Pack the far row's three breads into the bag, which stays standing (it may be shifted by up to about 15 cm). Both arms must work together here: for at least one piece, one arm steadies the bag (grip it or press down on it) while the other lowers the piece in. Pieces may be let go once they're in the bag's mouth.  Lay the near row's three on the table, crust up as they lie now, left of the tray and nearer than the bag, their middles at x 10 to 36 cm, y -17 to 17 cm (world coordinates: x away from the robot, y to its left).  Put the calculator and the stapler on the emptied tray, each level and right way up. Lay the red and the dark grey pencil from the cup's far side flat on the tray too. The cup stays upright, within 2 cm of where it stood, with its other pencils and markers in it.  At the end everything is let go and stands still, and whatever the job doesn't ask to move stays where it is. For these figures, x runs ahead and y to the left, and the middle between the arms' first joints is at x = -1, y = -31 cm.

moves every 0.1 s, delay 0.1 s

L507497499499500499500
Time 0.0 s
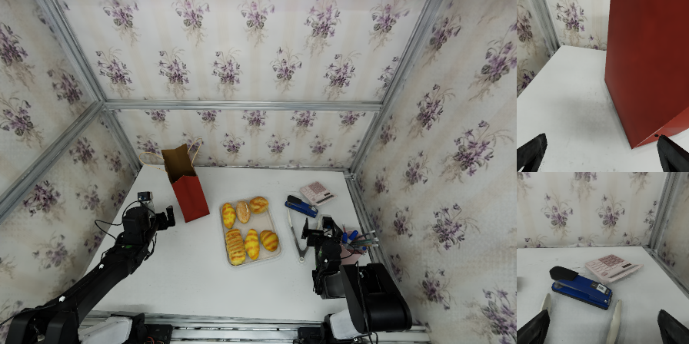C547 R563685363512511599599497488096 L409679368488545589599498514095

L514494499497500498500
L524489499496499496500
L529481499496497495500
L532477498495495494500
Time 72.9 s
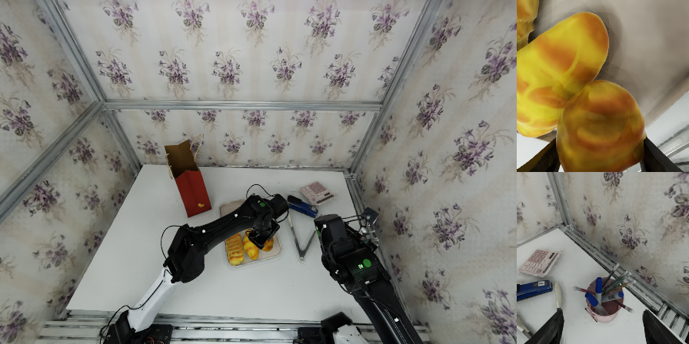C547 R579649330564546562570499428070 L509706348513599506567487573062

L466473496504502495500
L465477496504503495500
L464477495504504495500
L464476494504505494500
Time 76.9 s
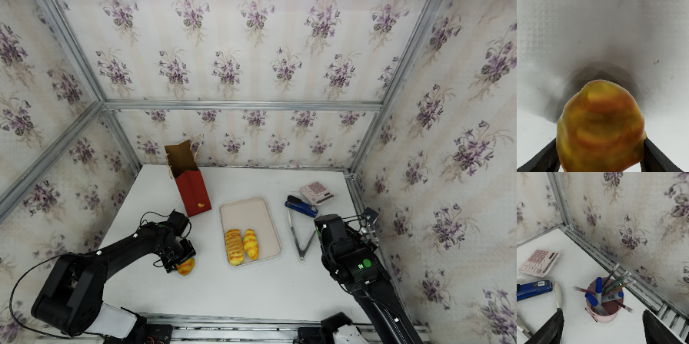C547 R579649330564546562570499428070 L435716329514599501581488558062

L501496501
L500496501
L500497501
hold
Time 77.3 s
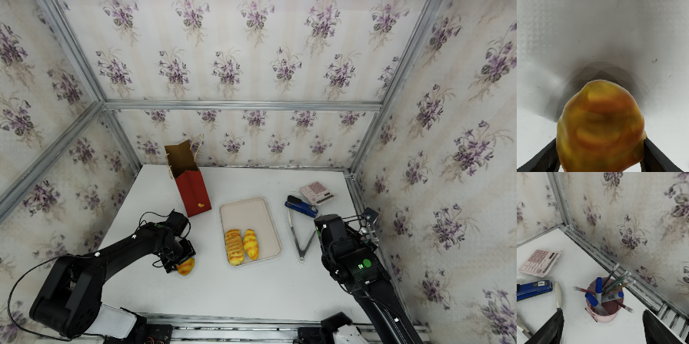C547 R579649330564546562570499428070 L435715329515599502581487558062

hold
hold
L500501500500500500522
L500501500500500500522
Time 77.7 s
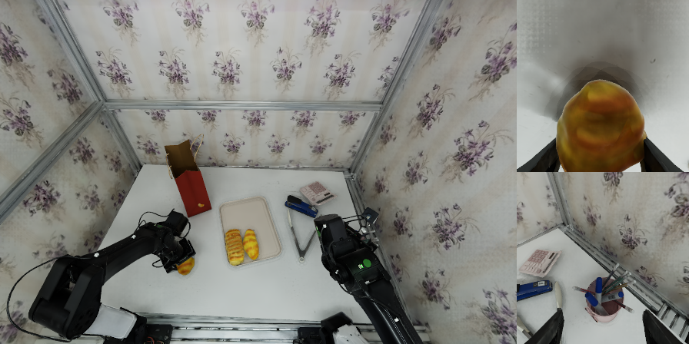C547 R579649330564546562570499428070 L435715329515599502581487558069

L500501499500500500515
hold
L500490500
L500479501
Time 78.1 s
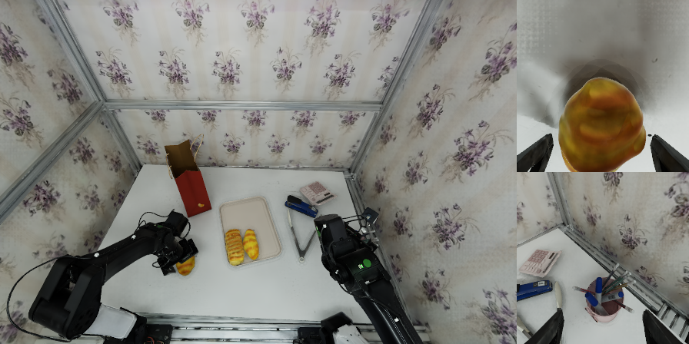C547 R579649330564546562570499428070 L435715329515599502581487558083

L505462503501502501500
L510450506501504501500
L521456509501510503500
L529468507499514504500
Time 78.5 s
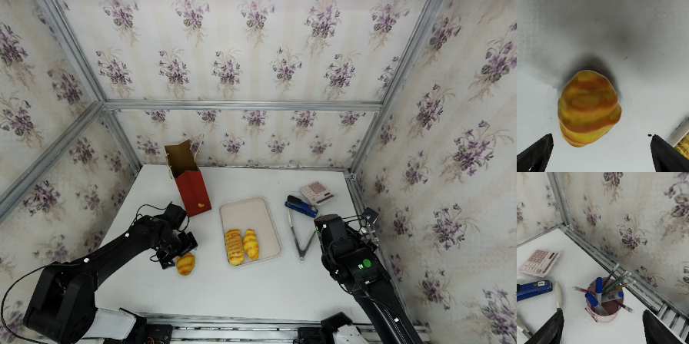C547 R579649330564546562570499428070 L439701333517598507582483555084

L528482504497515506500
L529493507497516507500
L530497511499517507500
L532498514501517507500
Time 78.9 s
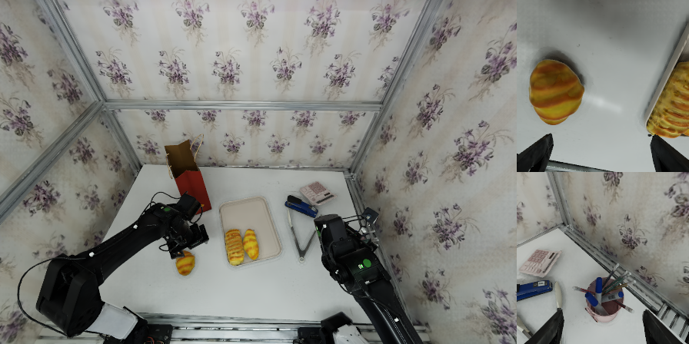C547 R579649330564546562570499428070 L450696336515599504590485540084

L534498517503517506500
L535499518504516506500
L537500519504516506500
L526501514503512505500
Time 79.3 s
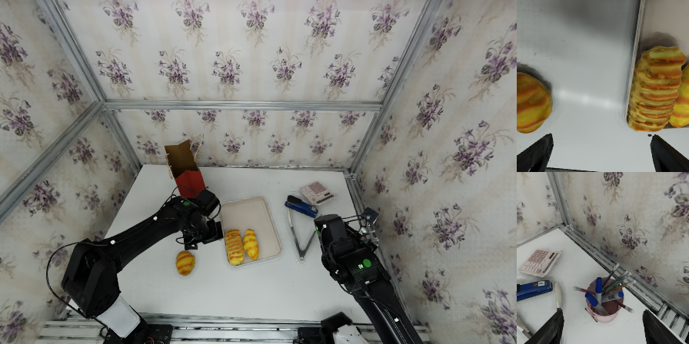C547 R579649330564546562570499428070 L461695340513599505596486525083

L527501514503512505500
L529501514503513505500
L535500517504514505500
L538500515503517506495
